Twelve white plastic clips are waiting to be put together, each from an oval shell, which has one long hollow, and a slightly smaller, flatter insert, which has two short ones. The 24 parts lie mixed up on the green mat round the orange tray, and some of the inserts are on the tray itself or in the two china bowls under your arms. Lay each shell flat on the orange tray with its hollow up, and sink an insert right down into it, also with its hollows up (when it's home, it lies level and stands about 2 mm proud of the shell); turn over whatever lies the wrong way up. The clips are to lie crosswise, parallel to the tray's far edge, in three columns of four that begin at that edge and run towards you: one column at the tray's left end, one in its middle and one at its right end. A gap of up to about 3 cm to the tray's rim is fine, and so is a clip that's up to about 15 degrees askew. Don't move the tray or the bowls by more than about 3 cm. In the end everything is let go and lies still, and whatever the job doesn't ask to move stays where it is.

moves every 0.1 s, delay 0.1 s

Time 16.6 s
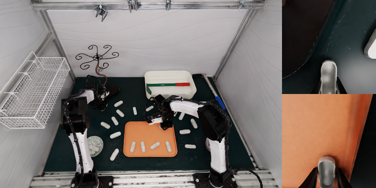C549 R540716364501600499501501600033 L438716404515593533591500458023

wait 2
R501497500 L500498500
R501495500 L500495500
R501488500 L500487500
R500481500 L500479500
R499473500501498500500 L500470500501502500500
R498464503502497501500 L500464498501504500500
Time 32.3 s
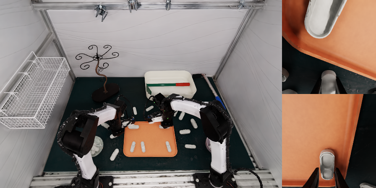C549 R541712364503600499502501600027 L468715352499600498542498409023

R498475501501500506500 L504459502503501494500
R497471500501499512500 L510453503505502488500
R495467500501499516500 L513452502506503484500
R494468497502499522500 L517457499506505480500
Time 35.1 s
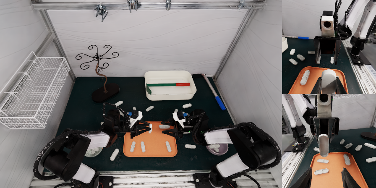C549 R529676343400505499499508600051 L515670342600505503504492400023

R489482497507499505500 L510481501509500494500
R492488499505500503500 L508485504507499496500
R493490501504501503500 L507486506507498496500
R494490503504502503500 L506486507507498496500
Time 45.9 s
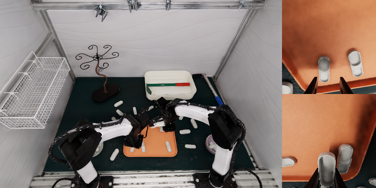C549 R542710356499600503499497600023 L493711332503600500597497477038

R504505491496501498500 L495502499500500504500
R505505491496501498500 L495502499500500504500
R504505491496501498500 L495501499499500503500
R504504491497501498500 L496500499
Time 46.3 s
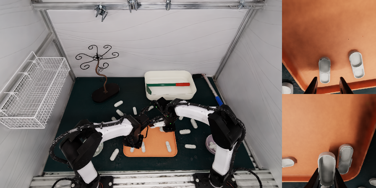C549 R542710356500600502499498600023 L492711333501600500597499477038

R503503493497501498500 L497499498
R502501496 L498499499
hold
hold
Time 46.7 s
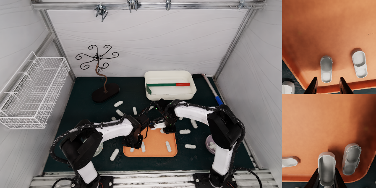C549 R543711354502600499500501600023 L492711332500600499597500477038

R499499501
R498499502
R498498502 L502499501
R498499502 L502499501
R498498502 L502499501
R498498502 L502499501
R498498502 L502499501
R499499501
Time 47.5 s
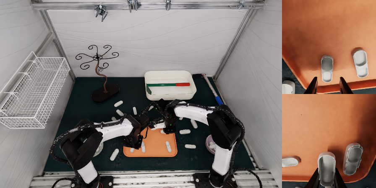C549 R543711354502600500500500600023 L492711332500600499597500477038

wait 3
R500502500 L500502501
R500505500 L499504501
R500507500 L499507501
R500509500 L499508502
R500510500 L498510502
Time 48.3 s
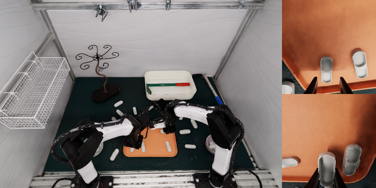C549 R543711354502600499500501600023 L492712332500600500597500477038

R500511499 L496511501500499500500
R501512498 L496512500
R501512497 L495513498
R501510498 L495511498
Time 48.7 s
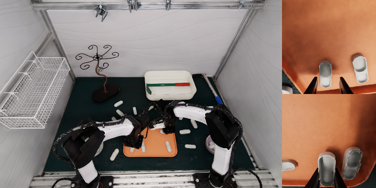C549 R542713355502600500500500600023 L492714333500600500597500477038

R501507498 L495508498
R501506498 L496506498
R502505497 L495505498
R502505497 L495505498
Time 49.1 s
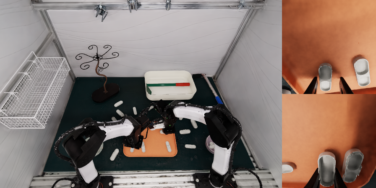C549 R542714355502600500500500600023 L492714333501600500597499477038

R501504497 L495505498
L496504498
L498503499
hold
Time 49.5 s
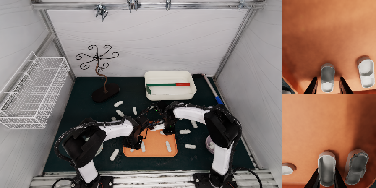C549 R543715354502600500500500600023 L491716332500600500597500478038

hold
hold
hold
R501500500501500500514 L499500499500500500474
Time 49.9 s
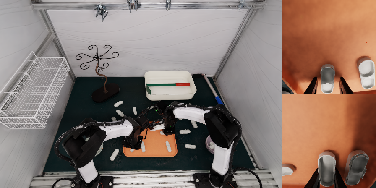C549 R543715354502600500500500600023 L491716333500600500597500478038

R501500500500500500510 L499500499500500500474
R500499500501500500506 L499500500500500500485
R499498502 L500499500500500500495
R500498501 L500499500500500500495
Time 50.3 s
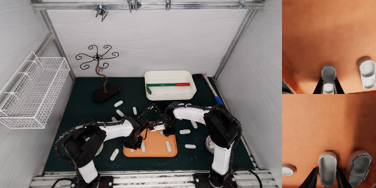C549 R543716354502600500500500600033 L491716332500600500597500478018

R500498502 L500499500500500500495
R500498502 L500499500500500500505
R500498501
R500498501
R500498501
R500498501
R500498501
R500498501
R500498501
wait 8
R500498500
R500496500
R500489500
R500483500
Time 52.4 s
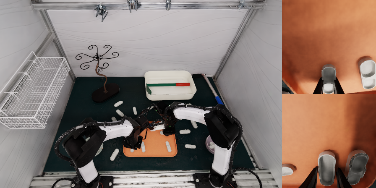C549 R543715354502600501500499600033 L491716332500600500598500478018

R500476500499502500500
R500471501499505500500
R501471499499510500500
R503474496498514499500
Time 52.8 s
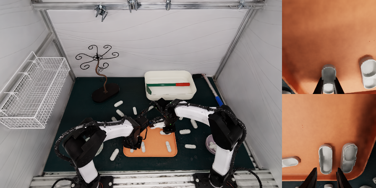C549 R542707355500600502504498600033 L491716332500600499598500478018

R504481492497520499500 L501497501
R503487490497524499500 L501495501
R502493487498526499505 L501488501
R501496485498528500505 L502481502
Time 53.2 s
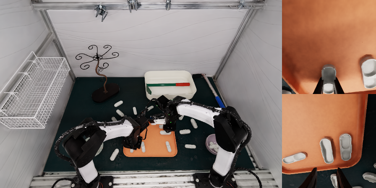C549 R542702353501600501523499597034 L490716332499600498598501478018

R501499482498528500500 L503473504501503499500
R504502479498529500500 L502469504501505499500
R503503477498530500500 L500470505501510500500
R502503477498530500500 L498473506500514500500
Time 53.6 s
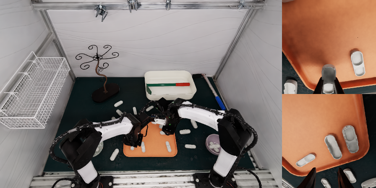C549 R543702347502600501548499588037 L492707334501600500597499474018

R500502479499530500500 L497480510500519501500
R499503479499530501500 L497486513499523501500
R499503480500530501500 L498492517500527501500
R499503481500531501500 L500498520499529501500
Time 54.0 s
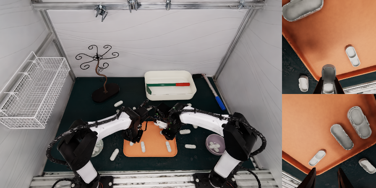C549 R543702340502600500569499572037 L491701338502600501590499457018

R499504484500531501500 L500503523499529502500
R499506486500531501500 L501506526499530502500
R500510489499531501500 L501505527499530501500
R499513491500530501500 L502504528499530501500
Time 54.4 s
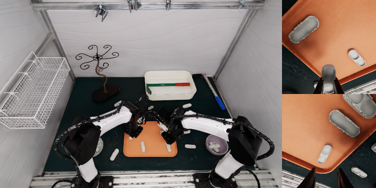C549 R543703334502600500587498550037 L491701346501600500576499435018

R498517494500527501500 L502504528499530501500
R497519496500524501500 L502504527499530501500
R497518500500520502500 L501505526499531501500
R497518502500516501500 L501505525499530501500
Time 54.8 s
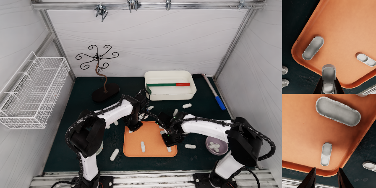C549 R543707332501600500596499528037 L492700355501600500557500418018

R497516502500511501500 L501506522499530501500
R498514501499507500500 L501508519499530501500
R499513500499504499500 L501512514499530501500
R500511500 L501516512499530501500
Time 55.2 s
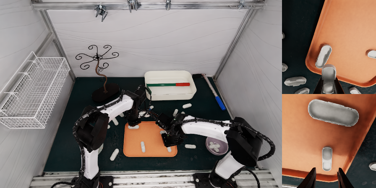C549 R542709333499600502598501520037 L491701361501600501532500405018

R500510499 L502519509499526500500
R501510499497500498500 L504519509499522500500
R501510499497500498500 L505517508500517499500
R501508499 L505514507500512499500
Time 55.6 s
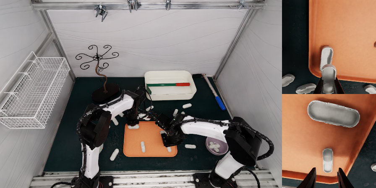C549 R542710332500600500598500519037 L491705363499600499511499401018

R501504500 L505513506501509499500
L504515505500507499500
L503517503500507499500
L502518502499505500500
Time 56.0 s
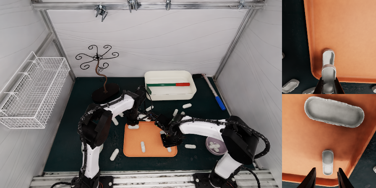C549 R542711332500600500598500519037 L491706364500600501503501400018

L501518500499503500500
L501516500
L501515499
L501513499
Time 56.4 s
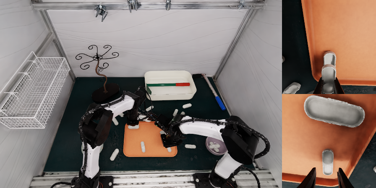C549 R542711332500600499598500519037 L492707364501600501501501400018

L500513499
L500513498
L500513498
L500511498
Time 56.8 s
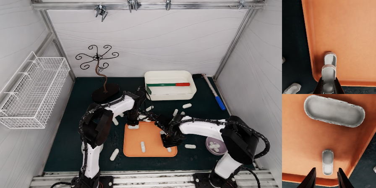C549 R542711332500600499598500519037 L491709364500600500500500400018

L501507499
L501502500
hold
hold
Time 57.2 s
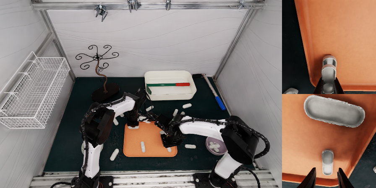C549 R542711332500600499598500519037 L491710364500600500500500400018

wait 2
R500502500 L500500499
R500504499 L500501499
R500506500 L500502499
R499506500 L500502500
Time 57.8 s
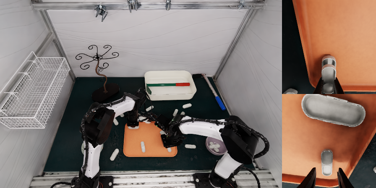C549 R543712332501600499598499519037 L491711364500600500500500400018

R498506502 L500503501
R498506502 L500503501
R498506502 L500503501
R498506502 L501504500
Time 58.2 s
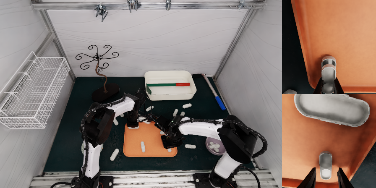C549 R543715331502600498598499519037 L491711364500600500500500400018

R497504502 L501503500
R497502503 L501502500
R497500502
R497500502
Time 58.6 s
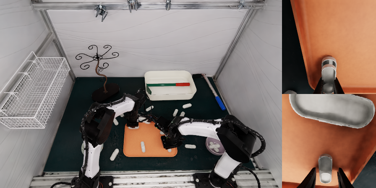C549 R543716332501600499598499519037 L491712364500600500500500400018

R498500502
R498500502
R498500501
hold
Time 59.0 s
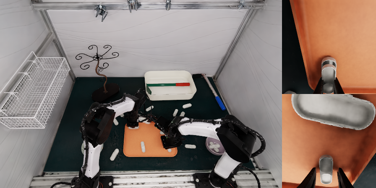C549 R543716332501600499598499519037 L491712364500600500500500400018

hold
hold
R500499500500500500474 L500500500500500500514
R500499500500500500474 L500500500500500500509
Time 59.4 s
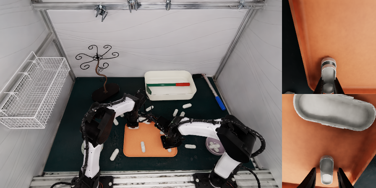C549 R542716332500600499598500519027 L491712364500600500500500400021

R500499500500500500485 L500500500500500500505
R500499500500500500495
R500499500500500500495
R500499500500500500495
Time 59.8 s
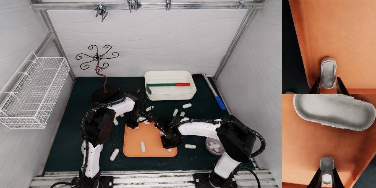C549 R543716332501600499598500519018 L491712364500600500500500400027

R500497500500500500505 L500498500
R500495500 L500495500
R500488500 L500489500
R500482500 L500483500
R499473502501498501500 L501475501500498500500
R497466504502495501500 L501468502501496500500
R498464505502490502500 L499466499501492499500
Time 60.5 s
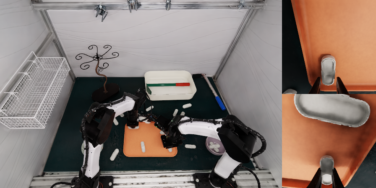C549 R543712332502600498598499520018 L491709364500600499501499400027

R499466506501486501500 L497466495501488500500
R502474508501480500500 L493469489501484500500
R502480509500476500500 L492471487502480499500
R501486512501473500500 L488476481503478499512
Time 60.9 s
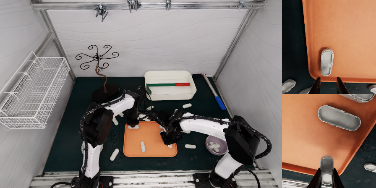C549 R542705335501600499594500535018 L490704363499600498512498401027

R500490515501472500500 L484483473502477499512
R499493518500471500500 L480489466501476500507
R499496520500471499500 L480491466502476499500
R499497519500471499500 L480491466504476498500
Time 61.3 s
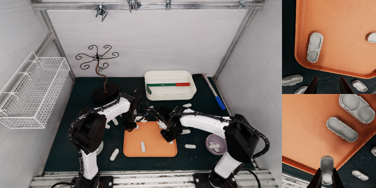C549 R542703340501600499582500558018 L484703352498600496533497406038

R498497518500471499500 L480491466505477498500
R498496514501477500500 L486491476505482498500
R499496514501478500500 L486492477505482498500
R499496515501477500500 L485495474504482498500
